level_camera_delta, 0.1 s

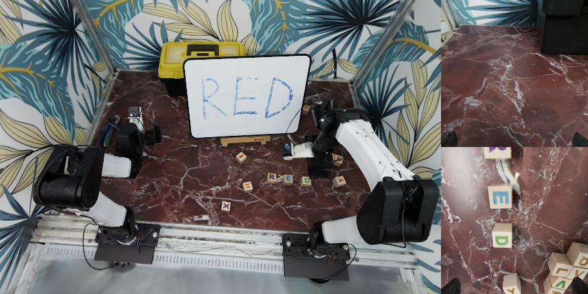R 303 718 337, 1 100 -1, 8 1 100, 93. L -285 756 516, -4 39 92, 100 2 4, 93. Camera 841, 1 87 49, 100 -1 0

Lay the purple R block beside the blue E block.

done
